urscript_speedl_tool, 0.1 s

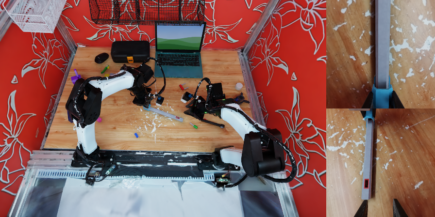R 128 781 395, -65 71 26, 36 -1 93, 31. L -79 819 444, 24 97 -9, -36 1 -93, 25. Camera 869, 1 89 46, 100 -1 0

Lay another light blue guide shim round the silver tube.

speedl(in_tool([0.000, 0.000, 0.000, 0.00, 0.00, 0.00]), a=5) # right
rq_move(173) # right
speedl(in_tool([0.009, 0.001, 0.001, -0.02, 0.01, 0.00]), a=5) # left
rq_move(198) # left
